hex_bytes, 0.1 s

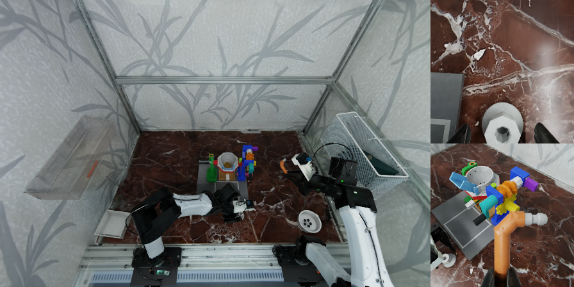R 295 619 354, -57 55 61, 73 0 69, 12. L 115 861 282, 60 80 2, 3 0 -100, 55. Camera 894, 0 77 64, 100 0 0

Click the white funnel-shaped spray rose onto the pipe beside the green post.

800800800800800800FFF7F080E81E7F07E980A66A
